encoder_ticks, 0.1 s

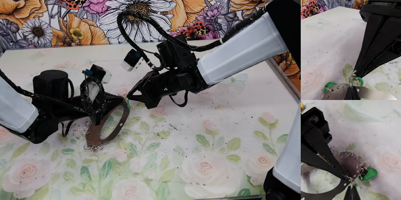R joints 31 101 48 12 -32 -15, 316 -4 82, 27 79 -55, 91 -40 -14, 1. L joints -29 105 27 58 31 8, 312 37 71, 47 -83 -30, -87 -50 3, 2. Camera -137 -39 512, 71 -3 -71, -6 -100 -2
2405,3193,2593,2180,1679,1882,1,1723,3245,2354,2712,2400,2144,2

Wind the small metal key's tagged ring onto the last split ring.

2402,3184,2581,2179,1700,1887,0,1727,3246,2353,2706,2390,2146,0
